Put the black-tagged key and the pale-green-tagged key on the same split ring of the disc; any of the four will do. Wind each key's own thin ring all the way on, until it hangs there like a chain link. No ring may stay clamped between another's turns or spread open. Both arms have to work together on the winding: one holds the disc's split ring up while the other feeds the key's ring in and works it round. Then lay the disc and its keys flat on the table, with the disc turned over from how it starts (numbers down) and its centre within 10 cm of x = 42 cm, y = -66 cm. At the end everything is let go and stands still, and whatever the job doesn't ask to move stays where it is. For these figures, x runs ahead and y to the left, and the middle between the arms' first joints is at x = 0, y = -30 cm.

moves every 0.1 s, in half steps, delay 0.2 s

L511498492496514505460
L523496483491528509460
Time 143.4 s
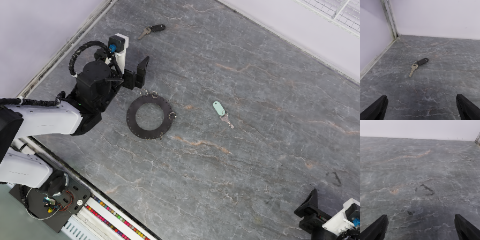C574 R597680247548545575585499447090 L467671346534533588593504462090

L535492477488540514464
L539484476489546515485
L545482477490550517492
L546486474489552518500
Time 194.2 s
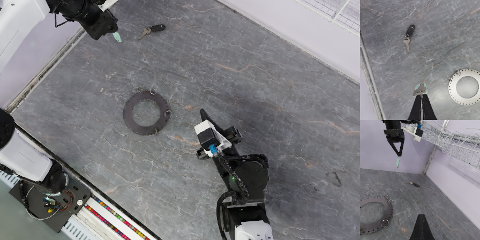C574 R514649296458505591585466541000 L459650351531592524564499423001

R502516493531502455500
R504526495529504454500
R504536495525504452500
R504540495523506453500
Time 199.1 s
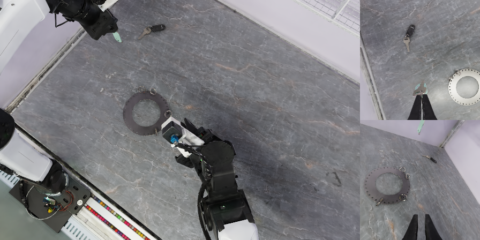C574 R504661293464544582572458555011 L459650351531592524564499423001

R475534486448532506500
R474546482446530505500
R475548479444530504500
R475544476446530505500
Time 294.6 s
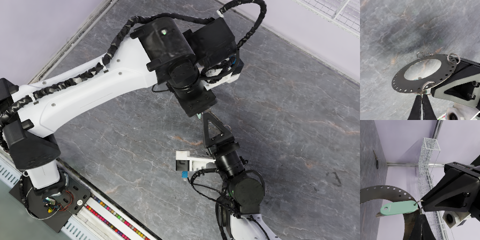C574 R516653295458481589502402480002 L512650299527596492545480413002

R497512502494498499499 L503492488
R497512502494498499499 L503494488
R497512502494498499499 L503494488
R497512502494500499499 L503494488
R497512502494498499499 L503494488
R497512502494498499499 L503494488
R497512502494498499499 L503492488
R497512502494498499499 L503494488
R497512502494498499499 L503494488
R497512502494498499499 L503494488
R497512502494498499499 L503492488
R497512502494498499499 L503490488
R497512502494500499499 L503488488
R497512502494500499499 L503486488
R498512504493498500499 L503486488
R497514502492498499499 L502490489
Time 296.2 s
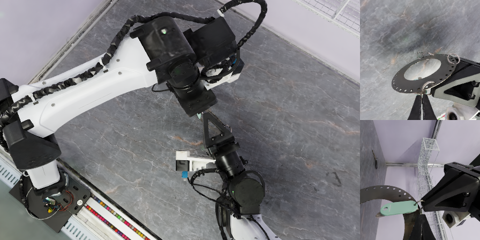C574 R516652295458480589502402479002 L513649298527596492545480413002

R495516504492498499499 L502490489
R495516504492498499499 L502492489
R496516505492498499499 L502492489
R498516504492498499499 L502492489
R497516502492498499499 L502492489
R495516504492498499499 L502492489
R495516504492498499499 L502492489
R498516504492498499499 L502492489
R498516504492498499499 L502492489
R495516504492498499499 L502492489
R495516504492498499499 L502492489
R495516504492498499499 L502488489
R496516505492498499499 L503486488
R498516504492498499499 L503484488
R496518505492498499499 L503484488
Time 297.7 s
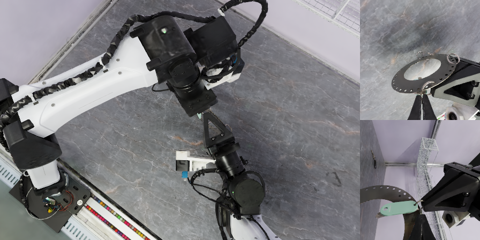C574 R516652295458479589502402478002 L513649298527596492544480413002

R496520505490498500499 L503484488
R496520505489498498499 L503486488
R496522505489498498499 L503488488
R496524505489498498499 L503490488
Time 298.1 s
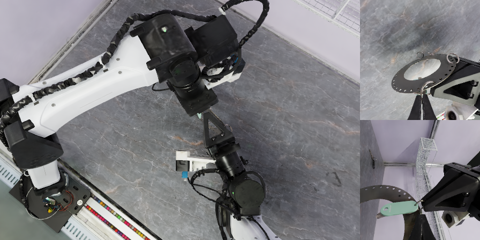C574 R516651295458478588502403477002 L513648298526596492544480413002

R496524505489498498499 L503490488
R496524505489498498499 L502490489
R496524505489498498499 L503490488
R496524505489498498499 L502490489
R496522505489498498499 L502490489
R496524505489498498499 L503490488
R496524505489498498499 L503490488
R496524505489498498499 L502490489
R496522505489498498499 L502490489
R496524505489498498499 L503486488
R496524505489498498499 L503484488
R496524505489498498499 L503482488
R496524505487498499499 L503480488
R496526505487498499499 L503484488
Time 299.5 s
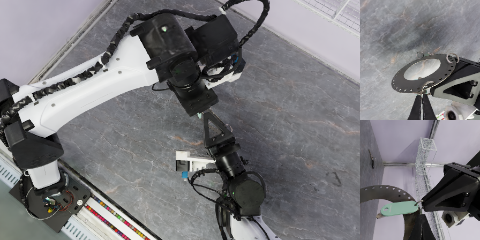C574 R516651295458478588503403477002 L513647298526596491544480413002

R496526505487498499499 L503486488
R498528507486498498499 L503488488
R498528507486498498499 L503488488
R498528507486498498499 L503488488
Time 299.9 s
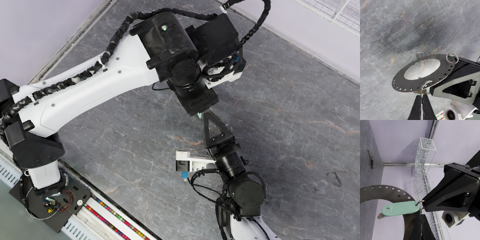C574 R516650295458477588503403476002 L513647298526596491545480413002

R498528507486498498499 L503488488
R498528507486498498499 L503488488
R498528507486498498499 L503488488
R498528507486498498499 L503488488
R496528508486498498499 L503488488
R496528508486498498499 L503488488
R498528507486498498499 L503488488
R498528507486498498499 L503488488
R498528507486498498499 L503484488
R498528507486498498499 L503482488
R496528508486498498499 L503482488
R496530508484498499499 L503484488
R496530508484498499499 L503486488
R496532508484498499499 L505486489
R496532508484498499499 L505486489
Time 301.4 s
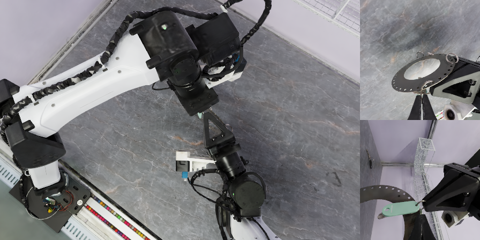C574 R516650295458476588503403475002 L513646298526596491545480413002

R496532508484498499499 L505486489
R496532508484498499499 L503486488
R496532508484498499499 L503486488
R496532508484498499499 L505486489
R496532508484498499499 L505486489
R496532508484498499499 L505486489
R496532508484498499499 L503486488
R496532508484498499499 L505486489
R496532508484498499499 L503484488
R496532508484498499499 L503482488
R496532508484498499499 L503480488
R496532508484498499499 L505480486
R496534508482498499499 L503480488
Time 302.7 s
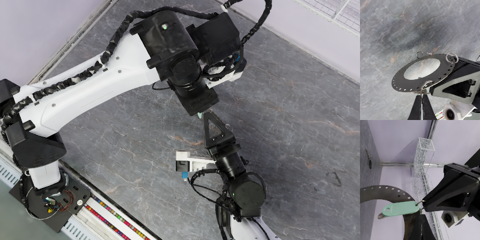C574 R516649295458476588503403475002 L513646298526596491545480413001

R496536508482498499499 L503482488
R497536510482498499499 L505484489
R497538510482498499499 L505486489
R497538510482498499499 L505484489
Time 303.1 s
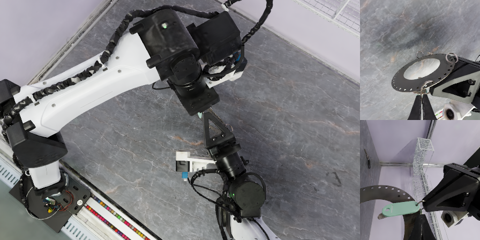C574 R516649295458475588503403474002 L513645298526596491545480413001

R496538508482498499499 L505484489
R497538510482498499499 L505486489
R497538510482498499499 L505486489
R497538510482498499499 L505486489
R497538510482498499499 L505486489
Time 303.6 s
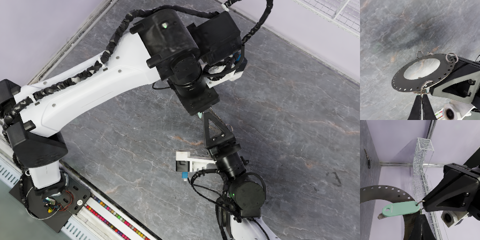C574 R516649295458475588503403474002 L513645298525596491545480413001

R496538508482498499499 L505486489
R497538510482498499499 L505486489
R497538510482498499499 L505486489
R497538510482498499499 L503484488
R497538510482498499499 L505480486
R497538510482498499499 L505478486
R497538510482498499499 L505476486
R497540510482498499499 L505478486
R495542511482498499499 L505480486
R495542511482498499499 L505482486
R497542510482498499499 L506482488
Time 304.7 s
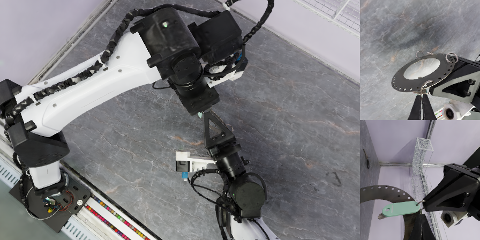C574 R516648294458475587503404474002 L513644298525596491545480413001

R497542510482498499499 L505482486
R497542510482498499499 L505482486
R495542511482498499499 L505482486
R495542511482498499499 L505482486
R497542510482498499499 L505482486501504494499
R497542510482498499499 L505482486
R495542511482498499499 L505482486
R495542511482498499499 L505482486
R497542510482498499499 L505482486
R497542510482498499499 L505480486
R497542510482498499499 L505478486
R497542510482498499499 L507474485
R497542510482498499499 L507472485
R495542511482498499499 L507474485
R497544510479498498499 L507476485501504494499
R497546510479498498499 L507478485501504494499
R497548510479498498499 L507478485501504494499
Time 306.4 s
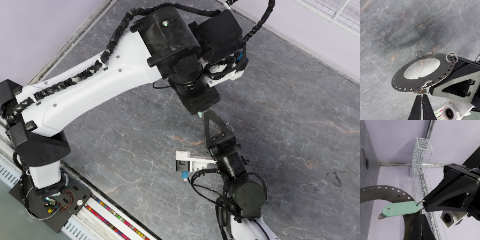C574 R516648295458474587503404473002 L513644298525597491545481413001

R497548510479498498499 L507478485501504494499
R497548510479498498499 L507478485501504494499
R497548510479498498499 L507478485501504494499
R497548510479498498499 L507478485501504494499
R496548508479498498499 L507478485501504494499
R497548510479498498499 L507478485501504494499
R497548510479498498499 L507478485501504494499
R497548510479498498499 L507478485501504494499
R497548510479498498499 L507478485499504496499
R497548510479498498499 L507476485499504496499
R497548510479498498499 L507474485501504494499
R497548510479498498499 L508472484501504494499
R497548510479498498499 L508472484500504493499
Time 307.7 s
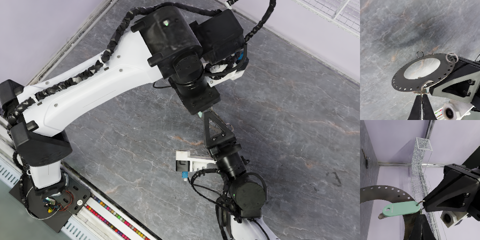C574 R516647295458474587503404473002 L513644298524597491545481413001

R495550511479498498499 L508472484500504493499
R495552511479498498499 L508474484500504493499
R495552511479498498499 L508474484500504493499
R497552510479498498499 L508476484500504493499
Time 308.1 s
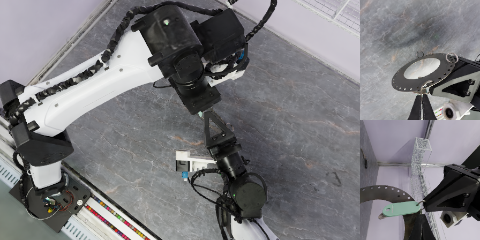C574 R517647294459474587503404473002 L513643298524597492545481413001

R497554510479498498499 L508476484500504493499
R497554510479498498499 L508476484500504493499
R497554510479498498499 L508476484500504493499
R497554510479498498499 L508476484500504493499
R497554510479498498499 L508476484500504493499
R495554511479498498499 L508476484500504493499
R495554511479498498499 L508476484500504493499
R497554510479498498499 L508476484500504493499
R497554510479498498499 L508476484500504493499
R497554510479498498499 L508474484500504493499
R495554511479498498499 L508472484500504493499
R497554510479498498499 L508470484500504493499
R497554510479498498499 L508468484500504493499
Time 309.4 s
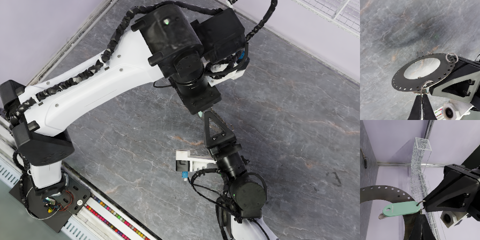C574 R517647295459474587503404472002 L513643298524597492545482413001

R496556508477498499499 L508470484500504493499
R496556508476498498499 L508470484501504492499
R496556508476498498499 L508472484500504490499
R496556508476498498499 L508472484500504490499
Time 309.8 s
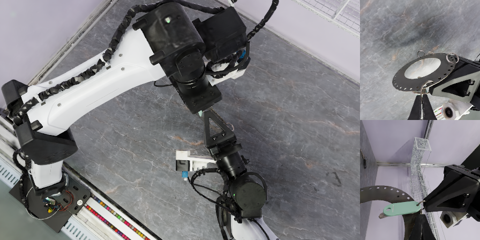C574 R516646295459473587503404472002 L513642298523597492545482413001

R496558508476498498499 L508472484500504490499
R496558508476498498499 L508472484500504490499
R496556508476498498499 L508472484500504490499
R496556508476498498499 L508472484500504490499
R496556508476498498499 L508472484500504490499
R496558508476498498499 L508472484500504490499
R497558510476498498499 L508472484500504490499
R496558508476498498499 L508472484500504490499
R496556508476498498499 L508472484500504490499
R496556508476498498499 L508472484509504496499
R496558508476498498499 L508472484517504500499
R496558508476498498499 L508472484525504504499
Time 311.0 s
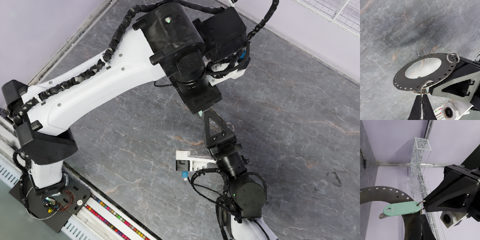C574 R516646295459473587503404472002 L513642298523597492545482413001

R497560510476498498499 L508474487529504506499
R497562510476498498499 L506478488529502506499
R497562510476498498499 L506478488529502506499
R495562511476498498499 L506478488521502502499
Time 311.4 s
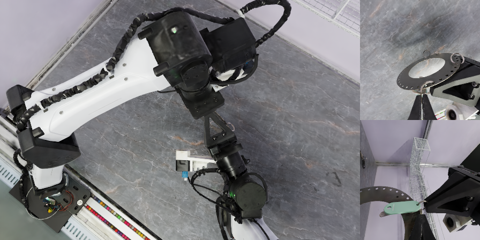C574 R517646295459473587503404471002 L513641297517598503545495411001

R497562510476498498499 L507478490513502498499
R497562510476500498499 L507478490506502495499
R497562510476500498499 L507478490502502493499
R498562511476500498499 L509478491502502493499
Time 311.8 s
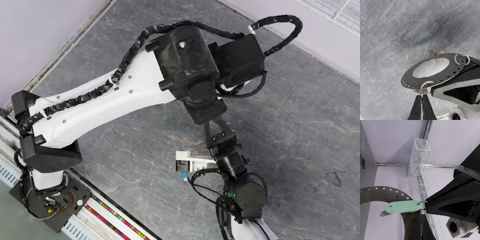C574 R516646294458473587503404471002 L513641297512598513544506411001

R497562510476500498499 L509478491502504493499
R497562510476500498499 L509478491502504493499
R497562510476500498499 L509478491502504493499
R497562510476498498499 L509478491504502492499
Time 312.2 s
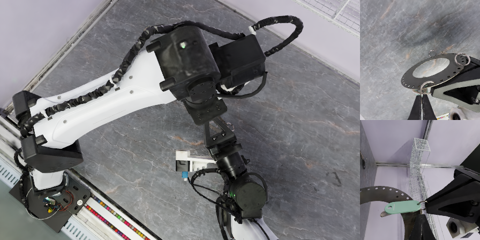C574 R516646294458473587503404471002 L513641297512598513545507411001

R497562510476498498499 L509478491504502492499
R497562510476500498499 L509478491504502492499
R497562510476500498499 L509478491504504492499
R497562510476500498499 L509478491501504492499
R497562510476500498499 L509480491507504482499
R497562510476500498499 L509480491512502472499
R497562510476500498499 L509478491517502463499
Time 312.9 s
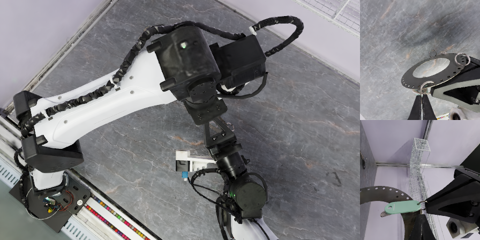C574 R516646294458473587503404472002 L513642297512598514545507411001

R499556508479500498499 L514470492520504456499
R503554510479502498499 L522470496520504453499
R504554509479502498499 L523464528529496452499
R503554508479500498499 L520456562535486447499
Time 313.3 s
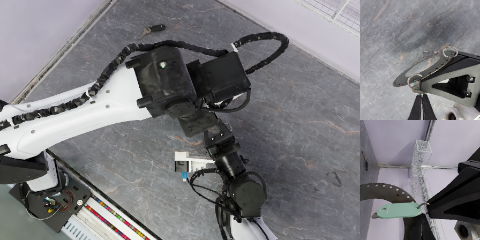C574 R515647295457475587503404473002 L511644290522597512540502409001

R502550506482500499499 L521448576543480446499
R502542506484500499499 L521442579540480456499
R502532503489500498499 L520438582537478466499
R503518500493500500499 L520436582534478472499
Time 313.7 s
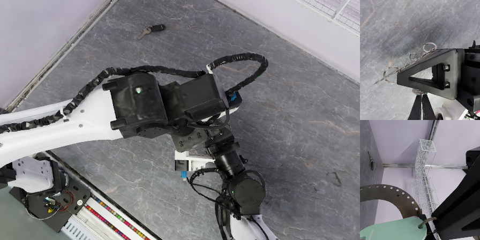C574 R515649295457478588503403477002 L511647285536593511537497407001

R500508497 L512442581532478476499
R503498498 L494452576529476486499
R506496498 L481458576529476492499
R506496498 L478466568526478496499
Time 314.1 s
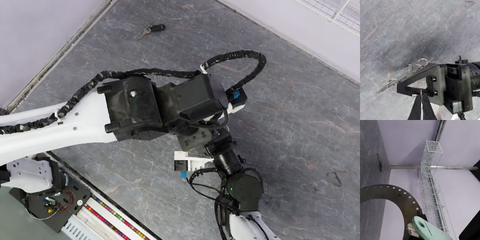C574 R515654296456484588502402483002 L517644286547587513536495407001

R506496498 L478478561524478499499
R506496498 L482492550521482505499
R507494500 L486502535516486508499
R507492500 L487504527513490508499
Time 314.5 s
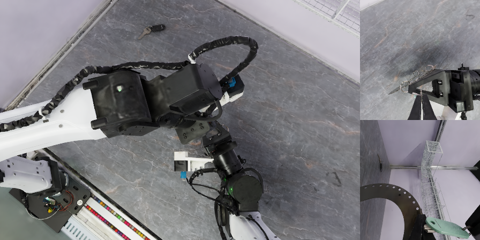C574 R515654295456484588502401483002 L516639291552583520540497408001

R504492499 L490504520509492506499
R502494499 L492504513506496505499
R503494500 L495506506
R503496500 L498506501
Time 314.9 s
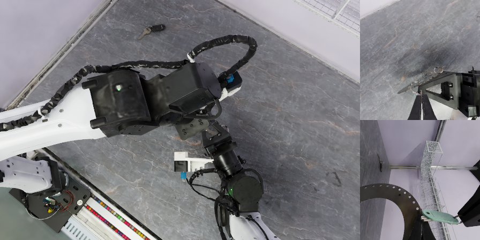C574 R515654295456483588502402483002 L515639294549583527544503410001

L499506498
L500506497
L500504497
L500504497
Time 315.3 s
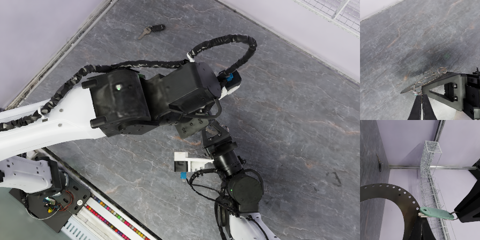C574 R515654295456483588503402482002 L514639295548583529545505411001

L502504499
L503502498
L503502498
hold
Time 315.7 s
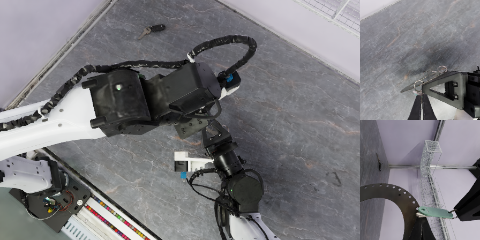C574 R515654295456483588503402482002 L514639295548583529544505410001

hold
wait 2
L496498505491502504499
L491498514481504511499
L487500522473504517499
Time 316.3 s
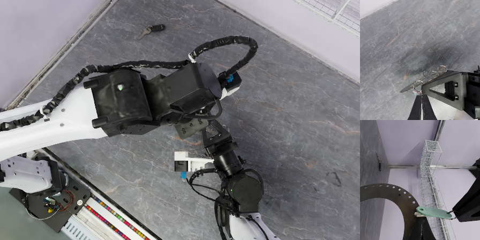C574 R515654295456483588503402482002 L514640295547584528544505410001

L481504524468504524499
L477520512462506526499
L475532503457508529499
L474544492455510530499
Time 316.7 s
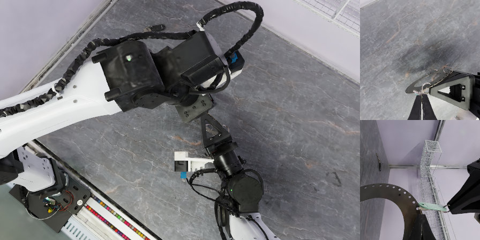C574 R515654295456483588503402482002 L514639301542589519545498411001

L478546487457512529499
L479532478469510522499
L481526477479508515499
L483520477488506507499
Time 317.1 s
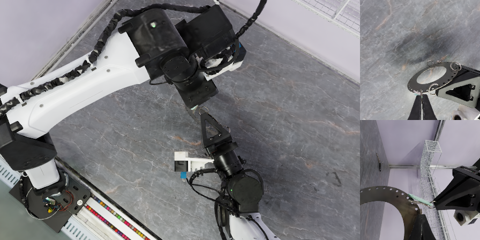C574 R515654295456483588503402482002 L513645304530595501544487411001

L490520483492504503499
L491524484494502505499
L495518486
L499510486
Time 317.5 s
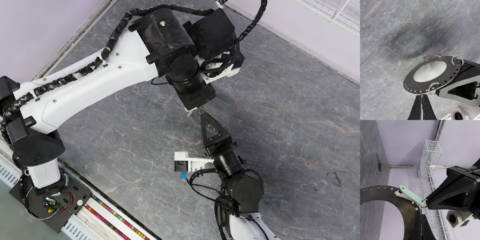C574 R515654295456483588503402482002 L512649302525597495543484411001

L500508483
L500504480
L499498481
L499496481
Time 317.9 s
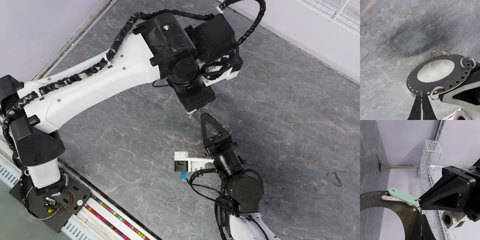C574 R515654295457483588503402482002 L512651302524597494543484411001

L497492482
L495492484
L495492484
L495492484
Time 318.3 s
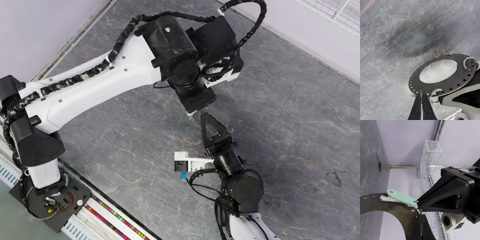C574 R515654295457483588503402482002 L512652302524597494542484411001

L495492486
L496490491
L496494495
L498498497
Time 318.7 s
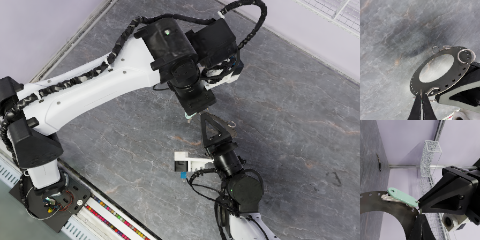C574 R515654295457483588503402482002 L512652300525597494543484411001

hold
hold
hold
hold
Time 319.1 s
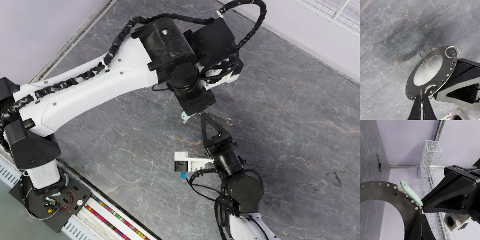C574 R515654295457483588503402482002 L512651300525596494543483411002

hold
L496502498
L495502496
L493502498
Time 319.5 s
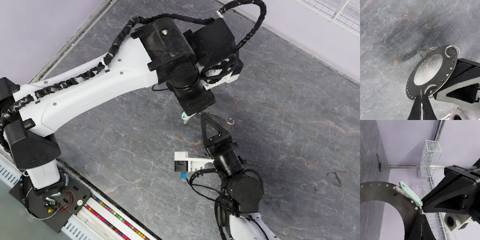C574 R515654295457483588503402482002 L512651300525597494543483411002

L493498498
L497494500
L500494500
L501494502
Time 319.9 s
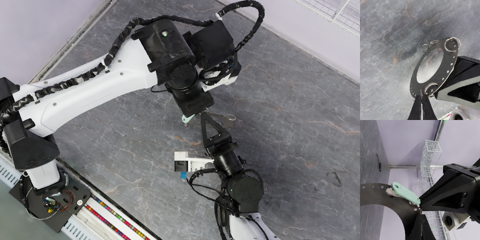C574 R515654295457483588503402482002 L511652299524597493543483411002

L501496502
L501496502
L501496502
L501496502
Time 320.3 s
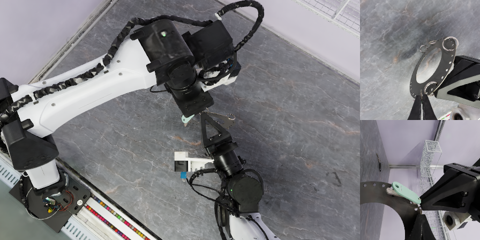C574 R515654295457483588503402482002 L511652299524597493543483411002

hold
hold
hold
hold
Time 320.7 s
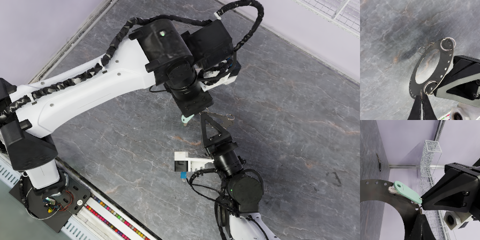C574 R515654295457483588503402482002 L511651299525597493543483411002

L503500500
L503500498
L505500496
L505500494
L505500496
L505500496
L505500496
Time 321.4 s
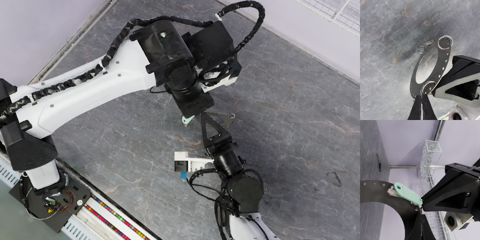C574 R515654295457483588503402482002 L511651299525597493543483411002

L503500498
L503500498
L503500498
L503500498
L503500498
L503500498
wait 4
L504500495
L504500492
L503500490
L505500489
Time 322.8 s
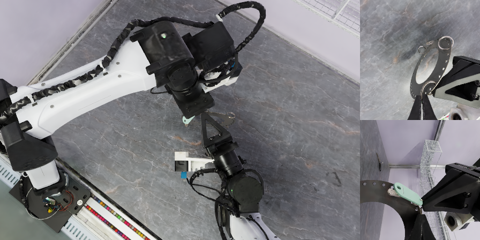C574 R515654295457483588503402482002 L511651299525597494543484411002

L503500488
L502500489
L502500489
L502500489
